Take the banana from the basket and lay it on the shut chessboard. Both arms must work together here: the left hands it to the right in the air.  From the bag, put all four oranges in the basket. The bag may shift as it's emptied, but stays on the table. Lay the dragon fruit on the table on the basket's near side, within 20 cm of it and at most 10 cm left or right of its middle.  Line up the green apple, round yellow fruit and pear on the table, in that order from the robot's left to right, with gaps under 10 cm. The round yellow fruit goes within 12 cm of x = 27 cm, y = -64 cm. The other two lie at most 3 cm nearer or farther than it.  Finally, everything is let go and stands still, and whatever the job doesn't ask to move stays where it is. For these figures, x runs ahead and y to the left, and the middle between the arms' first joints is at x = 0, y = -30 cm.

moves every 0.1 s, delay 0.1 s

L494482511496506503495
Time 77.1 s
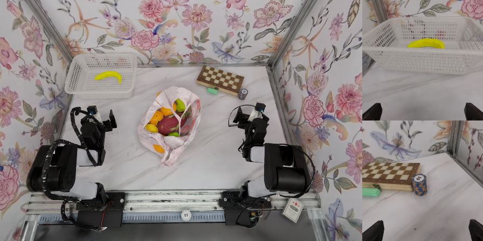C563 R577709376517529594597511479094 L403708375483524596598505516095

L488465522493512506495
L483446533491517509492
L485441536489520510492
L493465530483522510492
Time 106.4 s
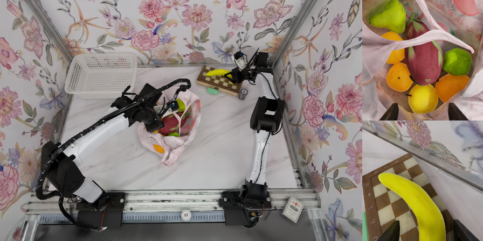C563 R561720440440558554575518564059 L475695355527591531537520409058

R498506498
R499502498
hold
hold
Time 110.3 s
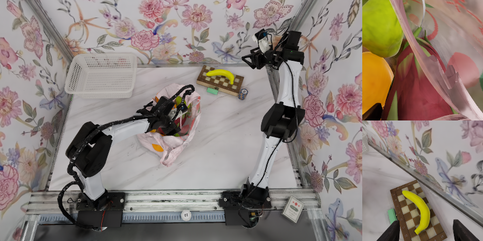C563 R572673429441549564575502567059 L488723368533585540553518417094

R500508502 L501515503
R500510502 L500513501
R500510502 L499512500
R500509502 L498511499498499502495
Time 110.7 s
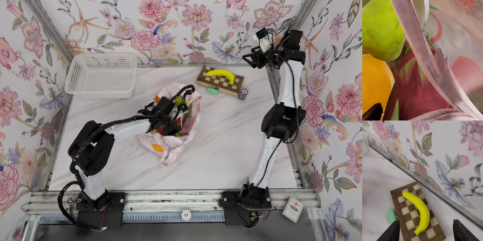C563 R572673429441549564574502567059 L489724369533585541554519418094

R500506502 L498511498498500502495
R500504502 L498511498498500502492
R500504501 L498509498498500501492
R500504501 L498508497498500501492
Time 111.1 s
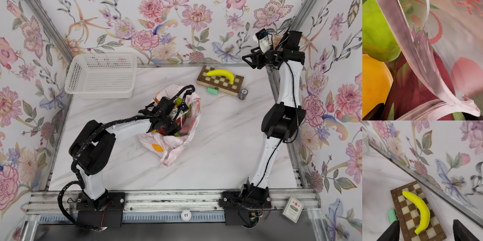C563 R572674430441549564574502567059 L489725369533585541554519418085

R500504501 L498507497498500501492
R500503501 L498506497498500502492
R500503501 L497506498498500502492
R500503500 L497506497498500502495
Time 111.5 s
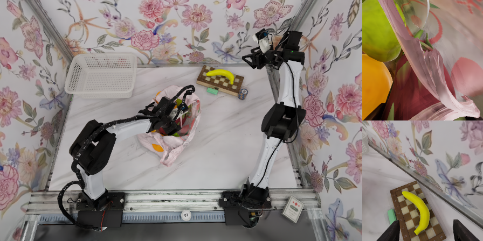C563 R572674430441549564574502567059 L489725369533585541554519418083

R500503500 L497506497498500501495
R500503500 L497506497498500501506
R500503500 L498506497
R500503500 L498506497
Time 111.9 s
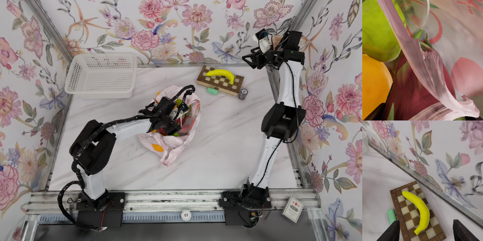C563 R572674430441549564574502567059 L489725369533585541554519418083

R500503500 L497506497
R500502500 L497506497
R500503501 L497506497
R500502501 L497506497
R500502500 L497506497
L497506497
L497506497
L497506497
L493493493497500508500
L489480489496500515500
L484468484494499521500
L483458483495500523500
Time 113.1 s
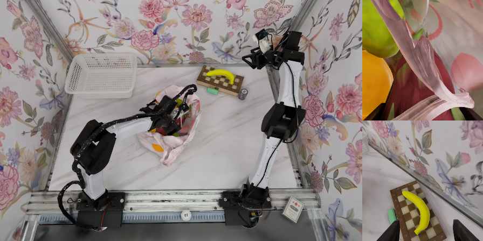C563 R572674430441549564574502567059 L488723367524590537552520417083

L481457483495500525500
L478461481493499526500
L474468478491499528500
L471470475490499529500
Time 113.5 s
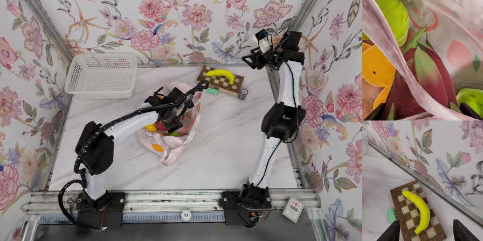C563 R572675430441549564574502567059 L486710364504595532546527415083

L467466473492499526500
L464460472494500522500
L462456472497502516500
L464454475500503510500
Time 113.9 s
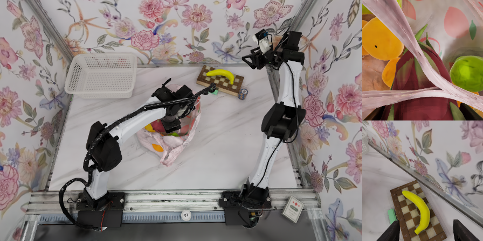C563 R572675430441549564574502567059 L479703358484596524539529412083

L466450478503505505500
L468441480506507500500
L468438483508509497500
L468441486508510495500
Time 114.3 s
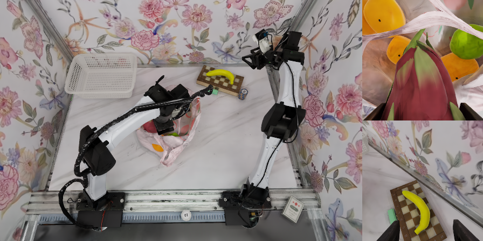C563 R572675430441549564574502567059 L472692352483595526534531411083

L469446489508511494500
L469449493508510493500
L476462495506507495500
L485475494504505496500
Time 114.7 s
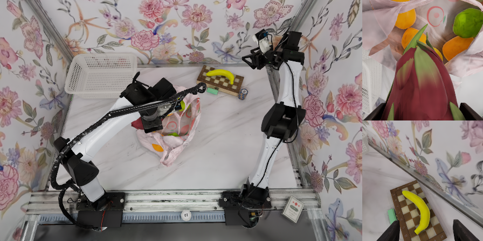C563 R572675430441549564574502567059 L465678351491594534528535411083

L492486494502504498500
L494489495501502498500
L494489495502501498500
L494488496502501498500
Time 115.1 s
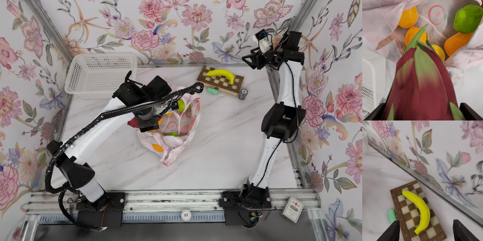C563 R572675430441549564574502567059 L465678350491594534525535410083

L494488496502500497500
L495490497502500498500
L497494498
hold
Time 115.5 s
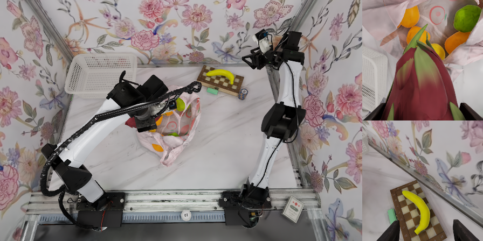C563 R572675430441549564574502567059 L463674349494593536526536410083

L500502501
L501502501
L501502501
L501502501
L501502501
L501502501
L501502501
L501502501
L501502501
L501502501
L501502501
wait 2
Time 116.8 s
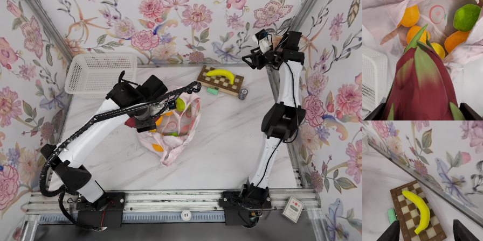C563 R572675430441549564574502567059 L463675349493593535525536410083

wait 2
L490500507501501497500
L480500513501503495500
L472499518501504493500
L471492520504505490500
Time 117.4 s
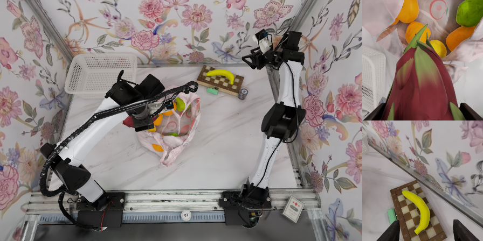C563 R572675430441549564574502567059 L457678352492594532526533409083

L476487519505507488500
L478488518505509487500
L479489519505510487500
L480491519505510488500
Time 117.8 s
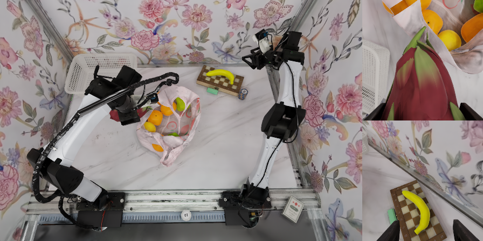C563 R572675430441549564574502567059 L446678359500594533527532409083

L481491519505510488500
L482491519506510487500
L481493518506510487500
L481495518506510488500
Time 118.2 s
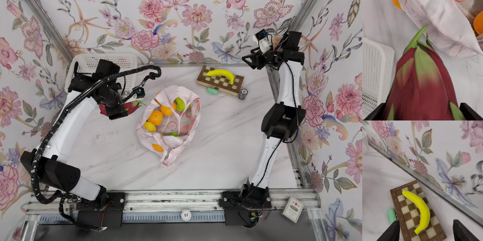C563 R572675430441549564574502567059 L435679365509594533527530408083

L483496518506511488500
L484499518506511488500
L484505518505511488500
L484512519504510489500
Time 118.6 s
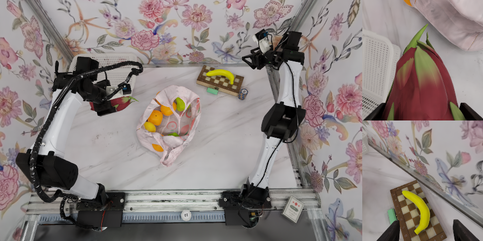C563 R572675430441549564574502567059 L426680369518592535525530408083

L485515519504510489500
L486516518505509489500
L486516518505509490500
L486516517506509490500
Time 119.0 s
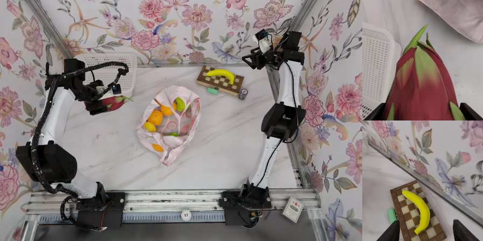C563 R572675430441549564574502567059 L418687373525591534524528407083

L486517518506508490500
L486518516506508490500
L487518516506508490500
L487518516506508490500
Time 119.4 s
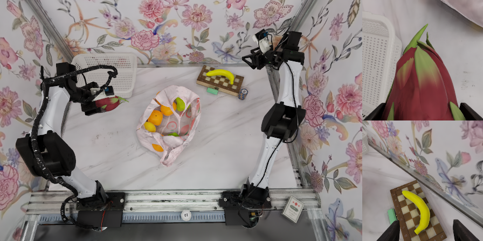C563 R572675430441549564574502567059 L410695377531589533522528406083

L486518516506507490500
L486518516505507490500
L485518515505507490500
L485517516506507490500
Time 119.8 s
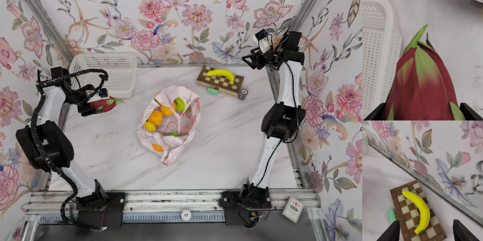C563 R572675430441549564574502567059 L404703380537587532520526406083

L488515518507507490500
L490513520509506491500
L498515519509505492500
L504516517508504494500
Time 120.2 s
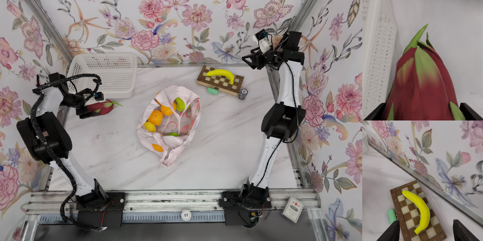C563 R572675430441549564574502567059 L398713383543585530519525405083

L507510514507503494500
L509512510505503494500
L511512508504503494500
L512513506503502494500
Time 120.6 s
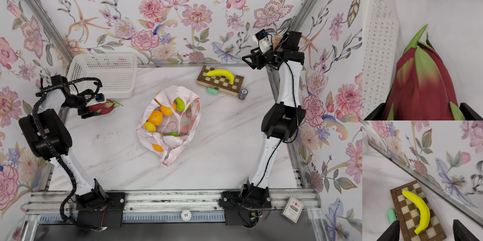C563 R572675430441549564574502567059 L397718386543584533518528406083

L512511505503502494500
L512506504503502494500
L512504505503502494500
L512504504503502494500
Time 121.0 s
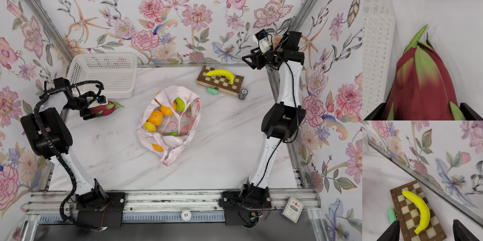C563 R572675430441549564574502567059 L397722387543584534517529406083

L513506503502502494500
L514508502501502494500
L513506503501502494500
L512503502501501494500
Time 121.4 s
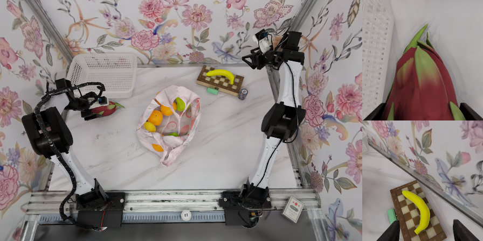C563 R572675430441549564575502567059 L398725387543584534516530406083

L511500502502501494500
L511499501501501494514
L510499501501501494512
L510499501501501494508
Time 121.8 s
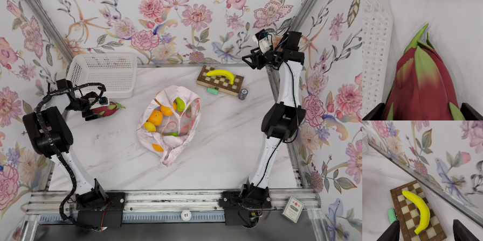C563 R572675430441549564575502567059 L398725388543583534516530406090

L510499500500501494500
L507500499500501496500
L504501499
L502501499
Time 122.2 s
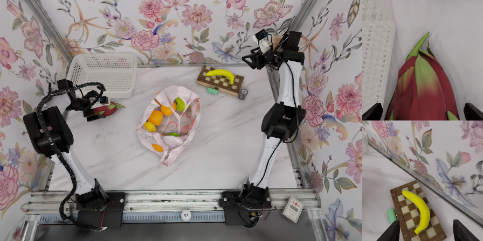C563 R572675430441549564575502567059 L400725388548581535517531406094

hold
hold
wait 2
L500477492
L500454486
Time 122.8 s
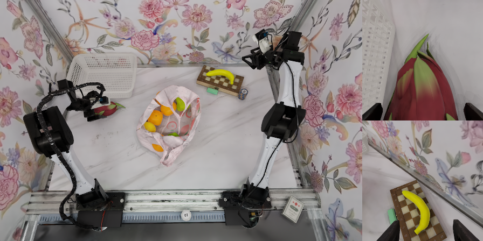C563 R572675430441549564575502567059 L401725388548581535517530406094

L505433480
L508413478503500501500
L505427486505500502500
L513433482502498501500
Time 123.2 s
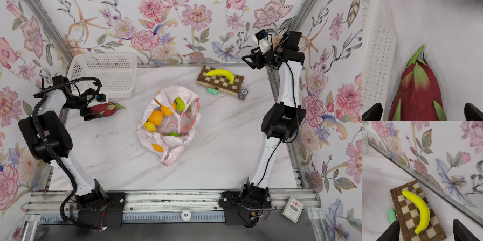C563 R572675430441549564575502567059 L403707383548581534517530406094

L522441477498496500500
L529447475495493500495
L529448477496489501495
L526457480495485503492
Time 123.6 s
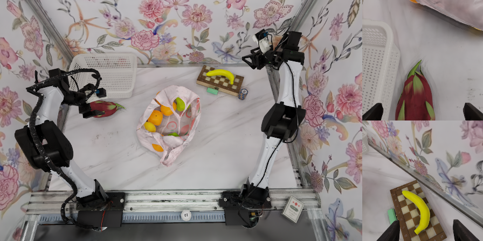C563 R572675430441549564575502567059 L412695377550581532521525405090

L524467482493482503492
L524477482491480503492
L524483482489478502492
L523486482489477502492
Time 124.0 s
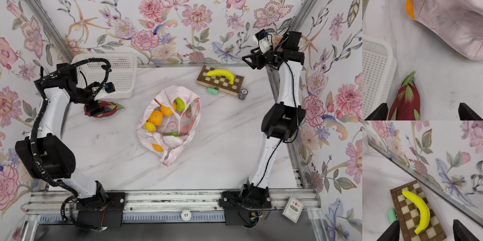C563 R572675430441549564575502567059 L424688372545584531533517407078

L522486483489476502492
L522485483490475503492
L522485484490474503492
L522484485491474503492
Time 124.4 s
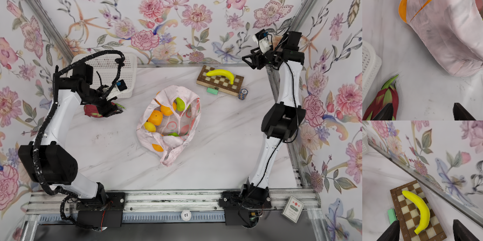C563 R572675430441549564575502567059 L435686368540588527549504413066

L521483486492474503492
L520479488494474503492
L520475490497473503492
L521473491499473503492
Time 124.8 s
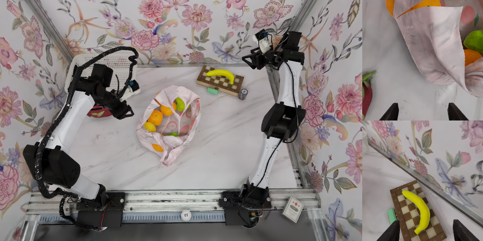C563 R572675430441549564575502567059 L446686362533592521565494424054

L520475491500472503492
L520474492502471503492
L520475493503471502492
L520475494504470502492
